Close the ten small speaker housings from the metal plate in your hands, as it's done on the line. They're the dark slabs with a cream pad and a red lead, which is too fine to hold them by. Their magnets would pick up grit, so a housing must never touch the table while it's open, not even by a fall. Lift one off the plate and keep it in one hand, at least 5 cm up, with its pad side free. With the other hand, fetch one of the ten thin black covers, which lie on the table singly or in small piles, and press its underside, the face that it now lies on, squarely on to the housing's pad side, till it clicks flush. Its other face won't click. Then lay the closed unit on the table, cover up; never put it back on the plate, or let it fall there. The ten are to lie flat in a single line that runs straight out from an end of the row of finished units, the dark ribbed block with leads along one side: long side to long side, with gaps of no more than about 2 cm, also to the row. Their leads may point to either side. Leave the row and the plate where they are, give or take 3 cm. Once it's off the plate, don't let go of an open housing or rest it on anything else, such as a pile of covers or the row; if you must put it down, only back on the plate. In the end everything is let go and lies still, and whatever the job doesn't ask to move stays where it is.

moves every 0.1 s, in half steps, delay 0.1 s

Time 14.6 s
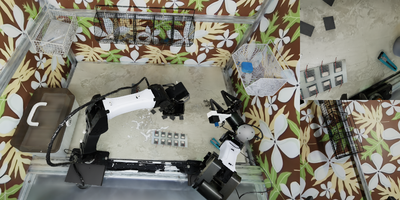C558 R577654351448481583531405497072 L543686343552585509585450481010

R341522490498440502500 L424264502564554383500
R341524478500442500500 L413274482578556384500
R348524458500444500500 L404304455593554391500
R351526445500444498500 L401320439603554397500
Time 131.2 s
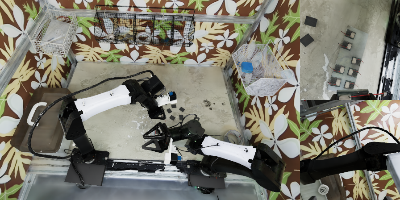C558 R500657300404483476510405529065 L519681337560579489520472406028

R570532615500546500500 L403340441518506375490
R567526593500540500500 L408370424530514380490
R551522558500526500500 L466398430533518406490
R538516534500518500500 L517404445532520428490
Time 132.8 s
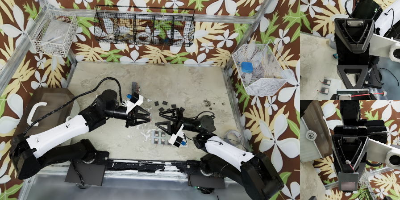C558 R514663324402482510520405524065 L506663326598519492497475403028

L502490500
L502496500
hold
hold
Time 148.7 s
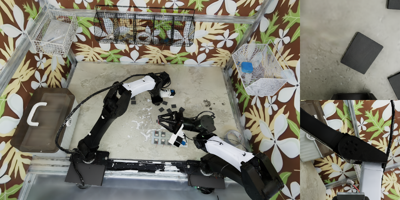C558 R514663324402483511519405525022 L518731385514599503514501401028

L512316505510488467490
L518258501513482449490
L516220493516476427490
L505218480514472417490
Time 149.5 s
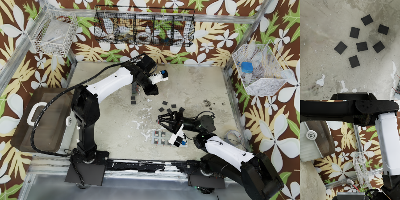C558 R514663324402483511519405525022 L514686375554583511533490406028

L470296385511502393490
L463308370515510393490
L459344356517520397490
L454372344521528401490
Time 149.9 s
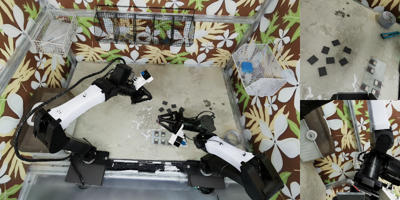C558 R514663324402483511519405525022 L505669355584554512530473408028

L460408348524532413490
L467426355526534421490
L503428396527528439490
L530430428526522453490
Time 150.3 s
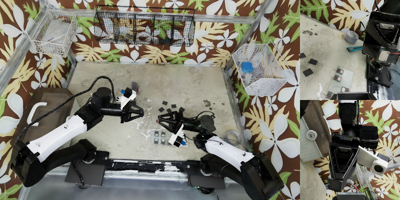C558 R514663324402483511519405525022 L498670332597522502510465407028

L542418464526512463490
L536428490525502471490
L518434503521494477490
L504430504521494477490
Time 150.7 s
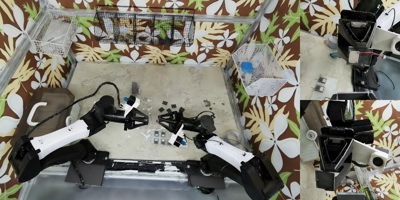C558 R514663324402483511519405525022 L504670325599514492498466406028

L498432504521494479490
L498436502519496479490
L496438500519496481490
L496440500519498481490
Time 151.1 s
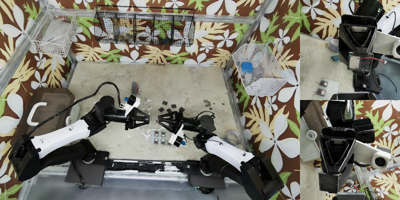C558 R514663324402483511519405525022 L505668326599512494498468405028

L496446498515498483490
L498458500511500487490
L500470500508500492490
L502482500
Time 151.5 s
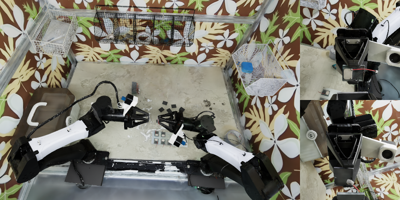C558 R514663324402483511519405525022 L505663326600506495497474403028

L502490500
hold
hold
hold
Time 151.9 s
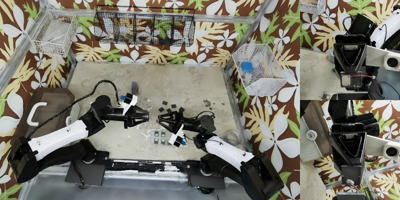C558 R514663324402483511519405525022 L505661326600504495496476403028

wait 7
L506502500
L512502501
L516502501
L518502503
L516500503
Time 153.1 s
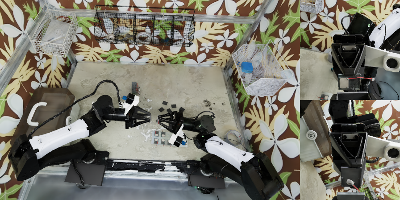C558 R514663324402483511519405525022 L507661325600505494495475403028

L516498503
L514496505
L512494505
L510492505
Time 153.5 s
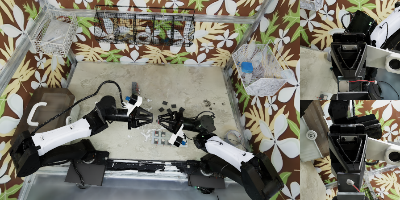C558 R514663324402483511519405525022 L509662325600506494496474403028

L510492503
L510494503
L508496504
L504496504
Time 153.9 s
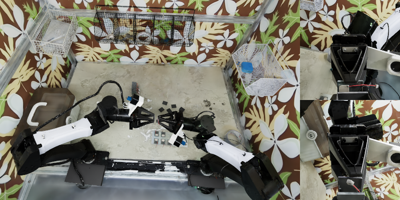C558 R514663324402483511519405525022 L511662325600506494496475403028

L502494504
L502494504
L502494502
L502494502
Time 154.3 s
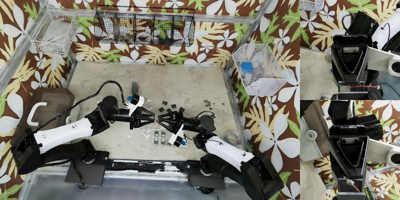C558 R514663324402483511519405525022 L511662325600506495496475403028

L500494502
hold
hold
hold
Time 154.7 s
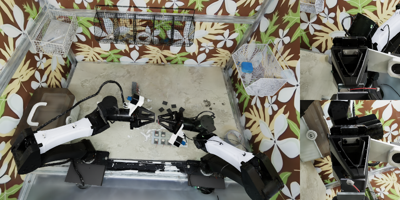C558 R514663324402483511519405525022 L511661325600504495496476403028

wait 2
L502502502
hold
L504502500
L506500500
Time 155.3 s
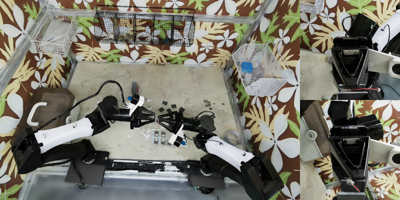C558 R514663324402483511519405525022 L512662325600505495496476403028

L508500498
L508502498
L508502498
L508502498
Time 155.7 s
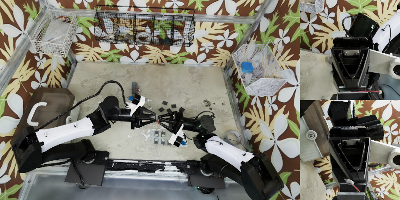C558 R514663324402483511519405525022 L513662325600505495496476403028

L514502497
L518502497
L524502497
R500500496 L526504493
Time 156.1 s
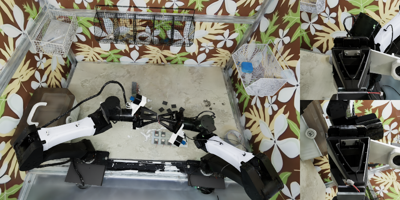C558 R514663325402483512520405524022 L514662326600505496497476403028

R498500494 L526504491
R496504492 L527506489
R492506490498494498490 L523510485
R491508488498492498490 L519508483498506504490
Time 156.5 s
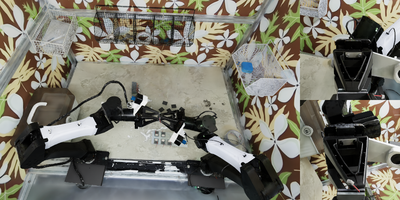C558 R516661326403481514522405522022 L516661326600502498499478402028

R489510487498492498490 L505508484496506504490
R489512485498492496490 L493508484496506504490
R487512485498492496490 L495512484496506506490
R489512485498492496490 L497518488494506508490
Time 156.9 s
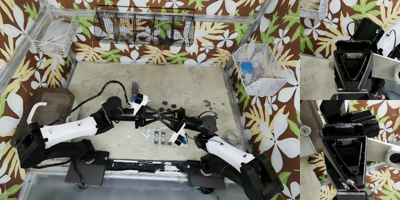C558 R516661326403480514523405521022 L516660327600502499499478402028

R489514487498492496490 L499518488494506508490
R491514486498492496490 L499518488494506506490
R491512486498492496490 L499518488496506506490
R491512486498492496490 L499518488496506506490
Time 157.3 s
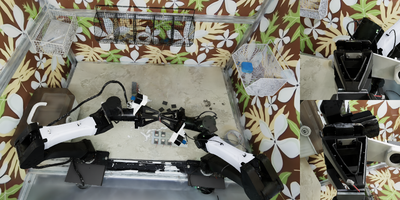C558 R515661326403480514523405522022 L516660326600502499499478402028

R491512486498492496490 L501518488496506506490
R491512486498492496490 L501518488496506506490
R491512486498492496490 L501518488496506506490
R491512486498492496490 L501518488496506506490
R491512486498492496490 L501518488496506506490
R491512486498492496490 L501518488496506506490
R491512486498492496490 L501516488496506506490
R491512486498492496490 L501516488496506506490
R491512486498492496522 L501516488496506506490
R493510486500492496522 L501516488496506506490
R493510488500494496516 L501514488496506506490
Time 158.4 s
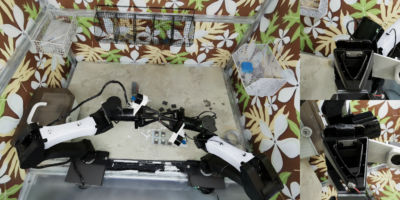C558 R515662325403481513521405524035 L516661326600503498499477403028

R502502496 L500512492496504504490
R504496498 L500508496
R504496498 L498506498
L482502501
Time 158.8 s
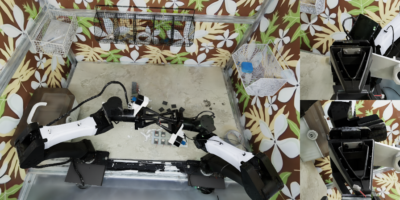C558 R514663324402483511519405525043 L516662325600504496497476403028

L464498504
L445498519494494504490
L432502535487488511490
L449532571465472528490
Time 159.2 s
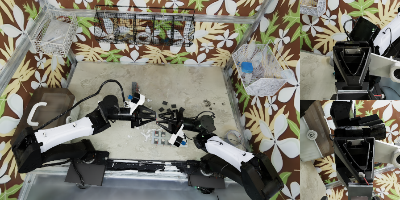C558 R514663324402483511519405524043 L511660327600504498499476403028

L471558600446460543490
L486576621434448551490
L485590633431438556490
L473610632431432562490
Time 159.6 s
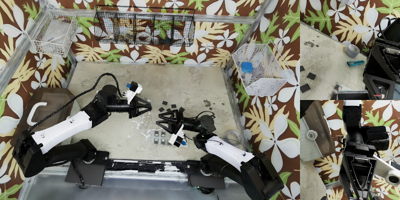C558 R514663324402483511519405524043 L507664342596523513522457412028

L460620628433428563490
L444628619439426567490
L431632612443426571490
L417638598448428577490
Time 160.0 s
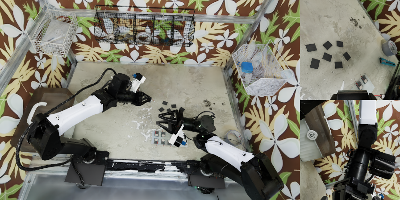C558 R514663324402483511519405524043 L504680361577557528561446443028

L404640589452428580490
L392648573456430584490
L381654560460434588490
L392646537468448576490
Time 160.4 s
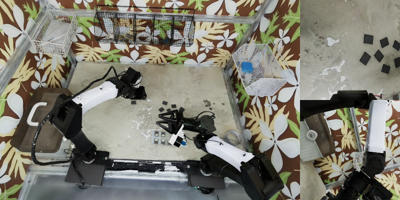C558 R514663324402483511519405524043 L496700375540587529591465479028

L405634521475462563490
L426608500480476545490
L446584495484486533490
L460560496489490525490
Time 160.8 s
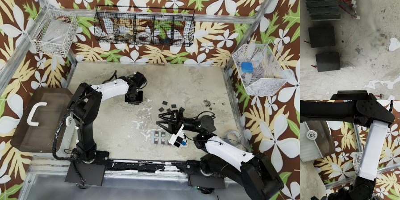C558 R514663324402483511519405524043 L486720377510598519599490497028

L464546496491492520490
L468534496493494516490
L470526495495494514490
L472522497495494514490
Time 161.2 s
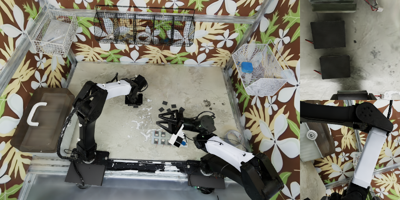C558 R514663324402483511519405524043 L485726376505599515600495499028

L472520497495494514490
L472518497497496512490
L472514497497496512490
L472512497497496512490
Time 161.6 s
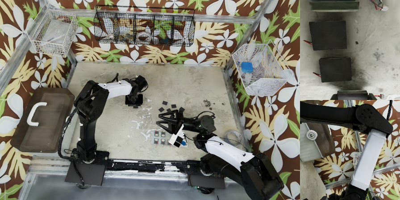C558 R514663324402483511519405524043 L484728376504599514600496499028

L472512497497496512490
L472512497497496512490
L476510497497496510490
L484506497498498508490
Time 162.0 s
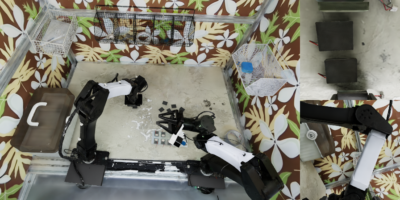C558 R514663324402483511519405524043 L483728377501599513600499500028

L492504496
L496502496
hold
hold
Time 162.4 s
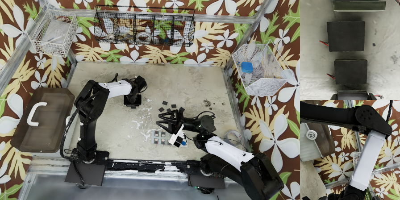C558 R514663324402483511519405524043 L481729376498599513600502501028

hold
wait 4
L500502498500500498514
L502500500500500498507
hold
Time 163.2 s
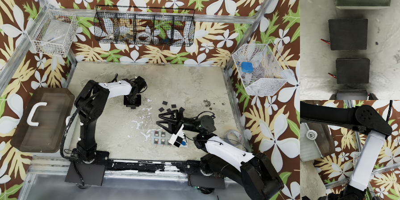C558 R514663324402483511519405524043 L480729376498599512600502501034

L504496502
L504496504
L504496504
L504496502
R496502508490500498500 L506482506504500496500
R493504514480500497500 L508466510508500494500
R482514531454504494500 L487442529513492489500
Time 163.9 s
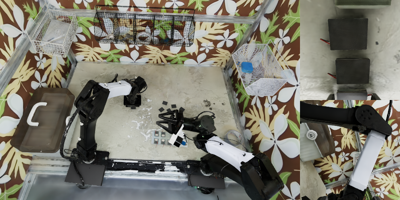C558 R514663324402483511519405525043 L481729376498599512600502501035

R474520547429506489500 L468418550517484487500
R467526556409512486500 L432394577523482481500
R465534558397514485500 L407382595525484477500
R469552552389518481500 L438378587538514468500
